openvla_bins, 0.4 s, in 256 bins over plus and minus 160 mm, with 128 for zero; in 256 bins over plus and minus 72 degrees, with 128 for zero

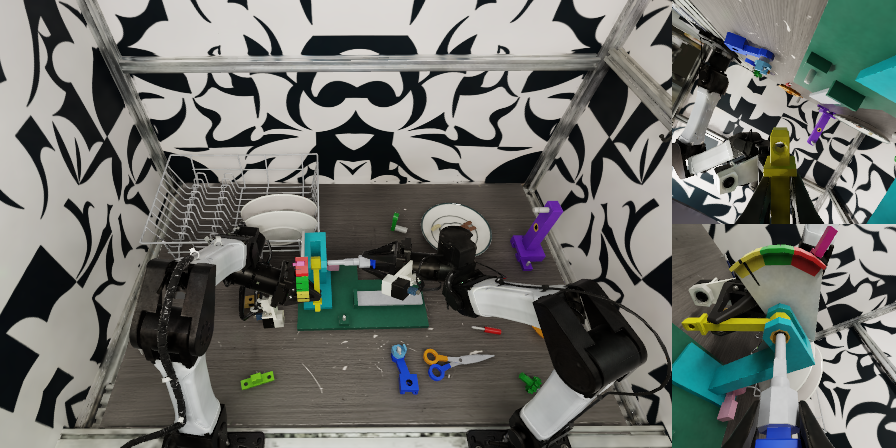R 69 81 825, -98 -7 19, 0 -92 -38, 26. L -47 156 852, 93 32 18, -5 -37 93, 12. Camera 887, 1 -63 -78

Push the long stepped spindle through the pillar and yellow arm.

120 127 128 128 128 128 32 128 128 128 128 128 128 0
